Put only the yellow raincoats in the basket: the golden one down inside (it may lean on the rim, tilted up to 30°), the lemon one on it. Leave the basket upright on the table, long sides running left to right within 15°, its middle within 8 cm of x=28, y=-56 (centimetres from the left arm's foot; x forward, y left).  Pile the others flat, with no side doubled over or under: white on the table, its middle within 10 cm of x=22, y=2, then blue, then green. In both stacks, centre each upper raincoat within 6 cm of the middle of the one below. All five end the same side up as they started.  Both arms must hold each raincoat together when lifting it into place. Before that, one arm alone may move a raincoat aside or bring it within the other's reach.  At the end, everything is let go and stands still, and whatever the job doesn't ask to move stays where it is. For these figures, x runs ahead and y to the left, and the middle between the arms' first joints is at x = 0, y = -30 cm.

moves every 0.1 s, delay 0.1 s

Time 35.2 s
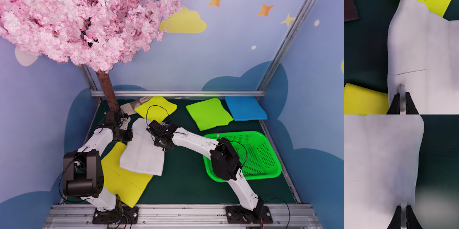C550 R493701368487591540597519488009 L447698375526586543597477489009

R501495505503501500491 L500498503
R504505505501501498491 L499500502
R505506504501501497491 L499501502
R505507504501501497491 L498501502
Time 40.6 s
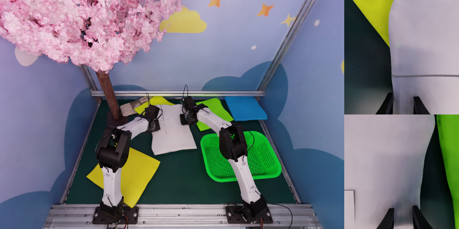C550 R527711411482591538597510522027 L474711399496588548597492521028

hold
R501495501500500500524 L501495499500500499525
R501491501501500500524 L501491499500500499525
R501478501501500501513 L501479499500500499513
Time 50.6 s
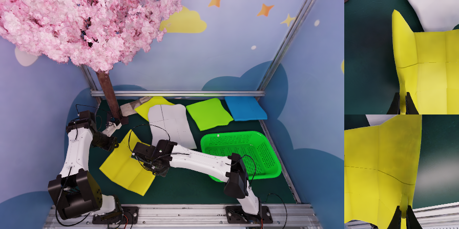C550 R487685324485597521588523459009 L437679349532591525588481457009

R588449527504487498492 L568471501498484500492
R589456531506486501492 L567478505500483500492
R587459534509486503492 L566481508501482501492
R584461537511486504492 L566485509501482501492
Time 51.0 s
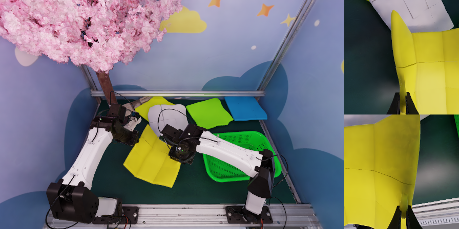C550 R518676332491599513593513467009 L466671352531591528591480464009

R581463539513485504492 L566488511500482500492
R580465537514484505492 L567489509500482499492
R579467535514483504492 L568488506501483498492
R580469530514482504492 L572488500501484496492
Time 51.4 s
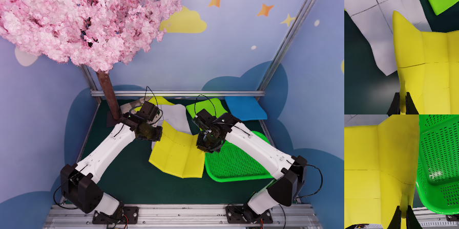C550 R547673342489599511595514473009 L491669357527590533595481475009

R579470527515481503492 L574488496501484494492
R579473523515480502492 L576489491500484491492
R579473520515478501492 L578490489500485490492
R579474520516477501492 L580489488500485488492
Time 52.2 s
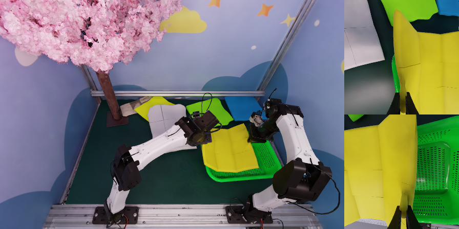C550 R604672353481598509598520491009 L546670355532586541594466497009

R555489512523481500491 L554504484508490496492
R539501508527485498492 L534515484512491504492
R527512508530488496492 L521522487516492509492
R514522510532491491492 L508530490517493515492
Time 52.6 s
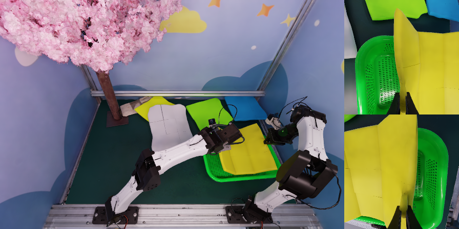C550 R623678352477596517597524501009 L563677351529582549594466502009

R509518515535492485491 L501536494518493518492
R508513523533493482492 L494541502516493518492
R510513528529495482492 L490542507514493518492
R510518531519498486492 L493540509507494512492
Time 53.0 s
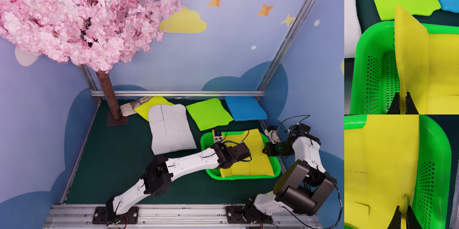C550 R626693350486592536599512508009 L563690348510578561599486502009

R508522530511500488492 L495539510502495507492
R504514527503500490491 L500534509494496501492
R502509524498499492491 L506527505489498496492
R502499520497498493492 L510513501488499492492
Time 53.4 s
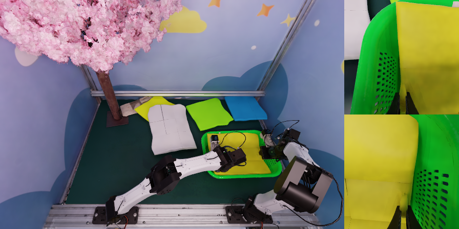C550 R629706354495593537600502508009 L558703351496579562600500507009

R502489518497498494492 L510511500488500492492
R501480516501498496519 L508511499492499495520
R500477515504498497519 L507510499495500496520
R500477514506498498516 L507509499497500497516
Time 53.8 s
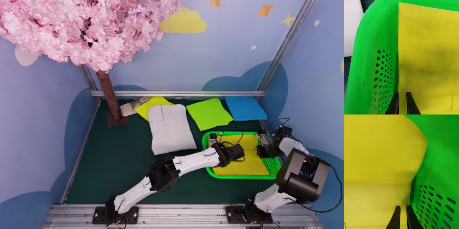C550 R629710354497596527600500509019 L559705351501584554600495507020

R504476515508499497500 L502502499
R505476517508499496500
R505476517509499496500
R504477516508499496500
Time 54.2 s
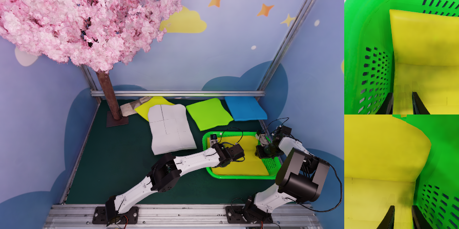C550 R628710355497596527600501509027 L561707351502585552600493507028

R503481512507499497500
R501486508505500498500
R501493504503500499500
R499498502
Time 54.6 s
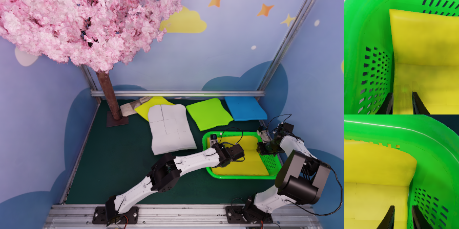C550 R629705358500595532599497510027 L561707351502585552600493507028

hold
hold
hold
hold
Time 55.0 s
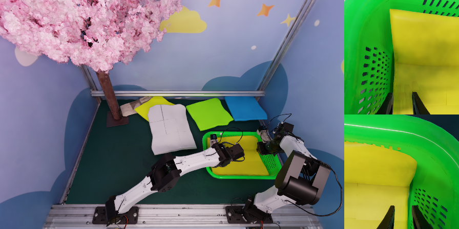C550 R629705358500595533599497510027 L561707351502586552599493507028

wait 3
R500495499 L500492500501500499500
R500488499 L500486500502500498500
R500469499 L500467500504500495500
R500452499 L500449500506500491500
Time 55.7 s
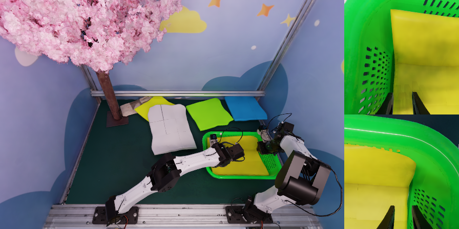C550 R629704358500594533599497510027 L561707351502586552599493508028

R495440499 L496429502508500488500
R489439496497500503500 L493414504510500485500
R472458499494499506525 L479426513508499487525
R459476503492499508525 L466447522506498491525
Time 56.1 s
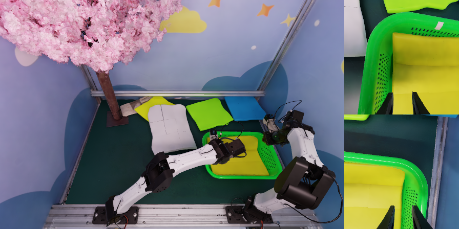C550 R630682363502592539599493510033 L560691350511583555598483507034

R440499511491499510513 L448479533502498497513
R433513519491500512500 L440499540499499500500
R431520526492502512500 L437508540497501501500
R433521531493504511500 L440506540497502499500
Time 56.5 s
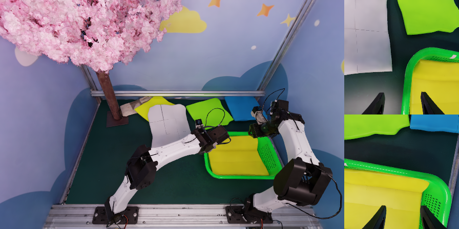C550 R613677368494593537599500516051 L544685359508583556597482513052

R433516536495505510500 L443502539498504498500
R433512541497505510500 L445501538498505498500
R434510543498504510500 L444502538498505498500
R434510543498504510500 L444504538498505499500
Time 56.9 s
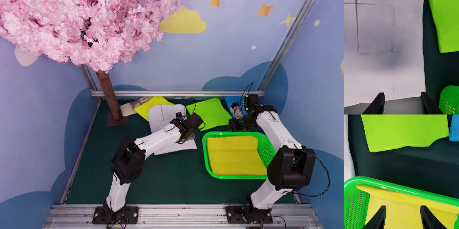C550 R586682380482594531597512519051 L518692375502587549597487520052

R433509542497504510500 L442506537498505500500
R431508542497503510500 L442506537498506500500
R432511541497503509500 L443507537498506501500
R433515538496503509500 L443510537497506502500
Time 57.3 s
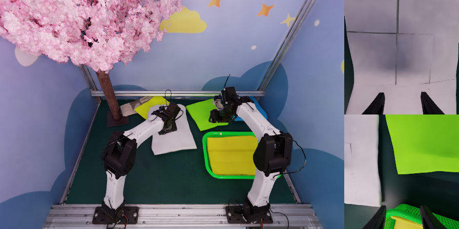C550 R562682394472591531595522520051 L495696388500590544597489523052

R437528534494502508500 L453513532497506502500
R440538532494502508500 L463514529497507502500
R449548527493502506500 L481509518498507501500
R456551524494502505500 L494503511500507500500
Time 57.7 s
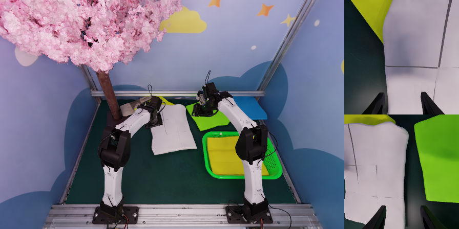C550 R539687406463588529593532520051 L476700399498592539597492525052

R469541520496502504500 L503500504501506500500
R479530516498502503500 L506498502501505500500
R491518511 L505498503501504500500
R497511509 L505499503501503500500
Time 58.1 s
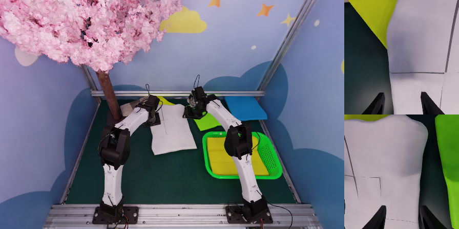C550 R529698410460588526591537518051 L475701400498592538597493522052

R500511506 L505499503501503499500
R500513505 L504500502501503499500
R501514504 L504500502
R501514504 L503500502
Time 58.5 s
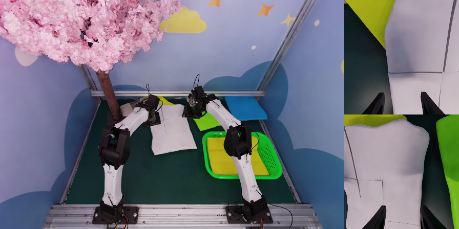C550 R528697411459587527591538518051 L475701400499592539598492521052

R501513503 L502500502
R502510502 L502500502
R502504501
R501499502
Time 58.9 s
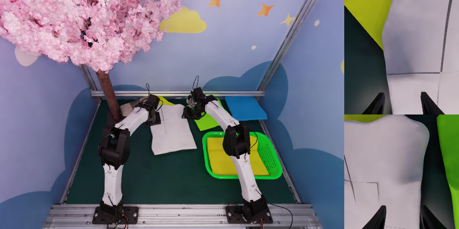C550 R528701412459588525591537517051 L476700401500592539598492519052

R501498501
R502498501
R502499501 L500502498
L500502499
L499502498
L499502498
R501501498501500496500 L499504497
R501503497502500493500 L499506495
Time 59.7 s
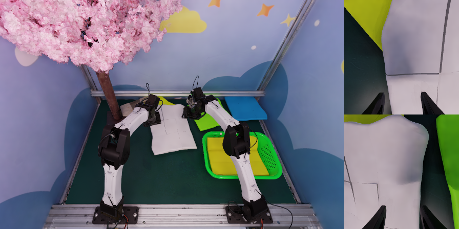C550 R528701412460588526591537517051 L476700401500592540598491519052

R502510493503500486500 L498512492
R501516489503499480500 L498515491
R503525487503499479500 L497518492
R507532486502499479500 L497516495503500499500
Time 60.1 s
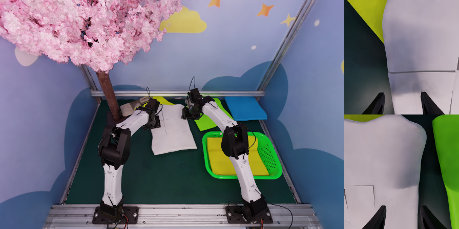C550 R528702412468590529594528517051 L475706398499593537598493519052

R512536490500500484500 L498512501505500499500
R512531496501500490500 L499509504506500499500
R509523501502500495500 L500509504504501499500
R507522501501500496500 L499513501
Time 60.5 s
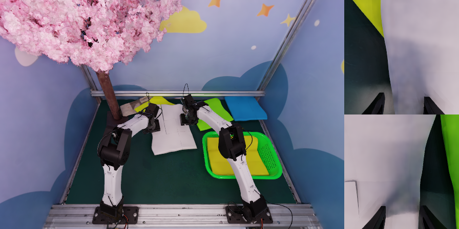C550 R528711408482594530597513519051 L475713397500592539598492519052

R505515501 L498514499
R504512500 L497515496
R505513498 L496515493497500502500
R505514496498499498500 L496515492496500502500
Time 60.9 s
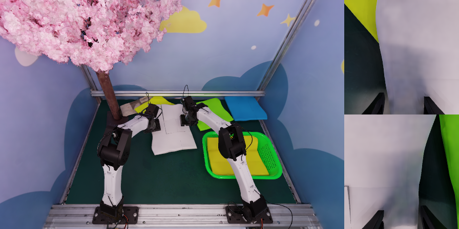C550 R528713409483593532598512519051 L475713399502590543598489518052

R505514495498499498500 L495515491495500502500
R505514494498499497500 L495515490495500502500
R505512494497499497460 L495515490495500502460
R506511494497499497460 L495515490495500502460
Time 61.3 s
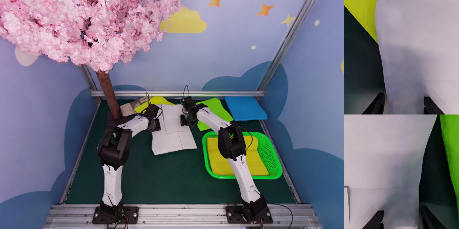C550 R528713410482593533598512519051 L476713399502590544598489518052

R506511493497499497467 L492515489494499504467
R504512491496498498487 L494515488494500503487
R502512491496499499491 L496515489494500502492
R502511491495500499491 L497514489494500501492
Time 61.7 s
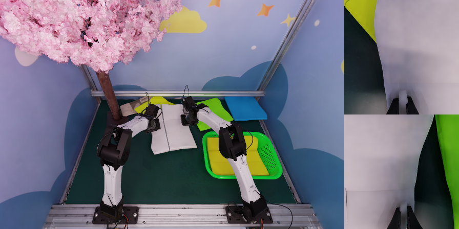C550 R529713410483592535597510520009 L475713400501589545598489518009

R502511491495500499491 L497514489494500501492
R502511491495501499491 L497514489494501501492
R502511491495501499491 L497514489494501502492
R502511491495501499491 L497514489494501502492
R503511491495501499491 L497514489494501502492
R503511491495501499491 L497514489494501502492
R503511491495501499491 L497514489494501502492
R503511491495501499491 L497514489494501502492
R503511492495501499491 L497514489494501502492
R503511492495501499491 L497514489494501502492
R503511492495501499491 L497514489494501502492
R502511492495501499491 L497514489494501502492
R502510493496501499491 L497514489494501502492
R502510493496501499491 L497514489494501502492
R503510493496501499491 L497514489494501502492
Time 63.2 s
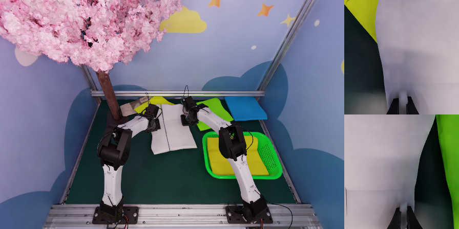C550 R529713410483592535597510521009 L475713400501589545597489519009

R503510493496501499491 L497514489494502502492
R503511492495501499491 L497514489494502502492
R502509492495501499491 L498512489494502502492
R502508492496501500491 L498510489495502501492
R500503492497501501491 L499505489495501501492
R499499492497502502491 L501500490496501500492
R497493492497502503491 L502493490498501499492
R496487492498502504491 L504487490499501499492
R494481492498502506491 L506481491500501497493
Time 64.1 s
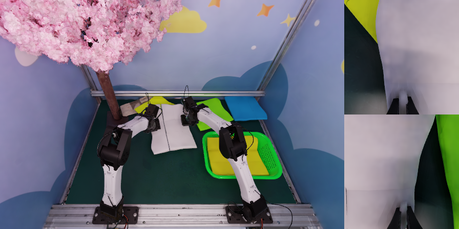C550 R529713410483592535597510521009 L475713400501589546597488519009

R492476492498502508491 L507474492500501495492
R491471493499502509491 L509469494501500494492
R489466494499502510491 L512463496502500492492
R488460497500502509491 L515457500503500491492
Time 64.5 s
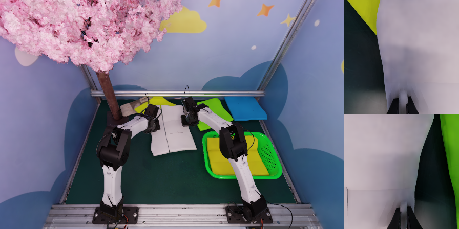C550 R528713408481593532597513520009 L475713398501590543597489520009

R487455500502502509491 L516450503505500491492
R487449503503502510491 L517444507507500490492
R486446507505502510491 L517439510509500490492
R486446509507501510491 L517439512510500490492
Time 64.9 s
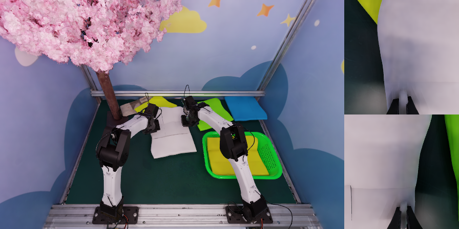C550 R528711405480594527597515518009 L475712395502592538597489521009

R486448510508501510491 L516441513511501490492
R487455510508500509491 L515446513511501491492
R486457511508500509491 L515450513512501491492
R486457512509500510491 L515451515512501491492
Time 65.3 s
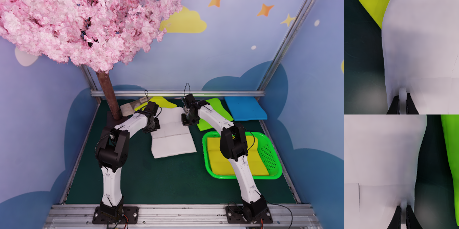C550 R528708404480595525597516517009 L475708395503593537597488522009

R486459513509500510491 L515451515512501491492
R486461512509500509491 L515451515512501491492
R486460513509500509491 L515452516512501491492
R487462512509500509491 L514455515512501492492
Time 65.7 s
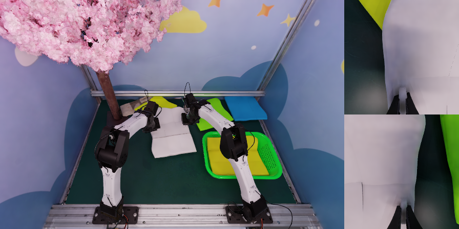C550 R528706405479594525597518516009 L476706395504593538597487522009

R489467510508499507491 L511466512510501494492
R493477506506499505491 L507483507506501497492
R498489505504500501491 L501498504
R503499503 L496504502
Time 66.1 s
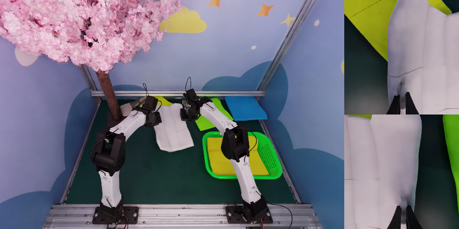C550 R524698407470590530595525518009 L480695398513588546596476518009

R505504503501501497491 L495504501500498503492
R505504503501501497491 L496504500500499503492
R505504502501501497491 L496504500
R504504502 L496504500
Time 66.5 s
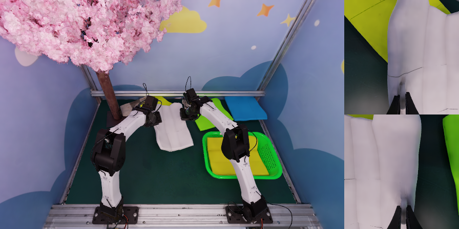C550 R523696407470590532595526519009 L480695399513588547596477518009

R503504501 L497504500
R502504500 L498504499
R501504500 L499504499
R501504499 L499504499
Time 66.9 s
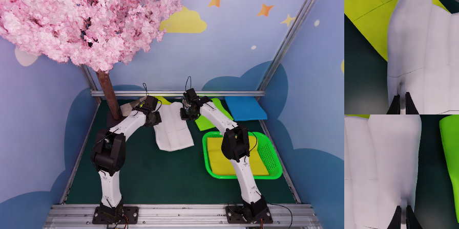C550 R524696408471590533595524518009 L480695399511587547596478519009

R501503499 L500504498
R501503499 L500504498
R498499497 L498501497
R495495495 L496497495
R484487485499501502491 L484490487498501500492
R472479476498502504491 L473483478499502500492
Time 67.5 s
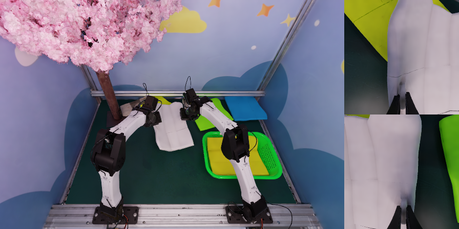C550 R523696407472590533595523519009 L480695399511588547596478519009

R457475462498504506491 L458478465499504500492
R447473453499505508491 L444474458500505499492
R442477448499507509491 L437478454501506498492
R441485448499508510491 L438485454501507498492
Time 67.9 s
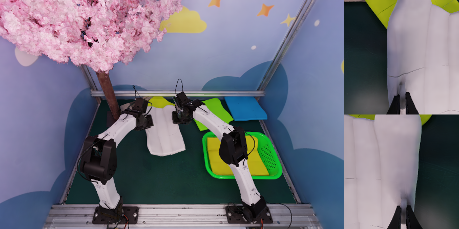C550 R509692396468589532595527518009 L466691388511589545596480518009

R441493448497509510491 L440491455502508498492
R442499449496510510491 L442493457502509499492
R442499449496510510491 L443493457503510499492
R442497449497510510491 L443491458504511499492
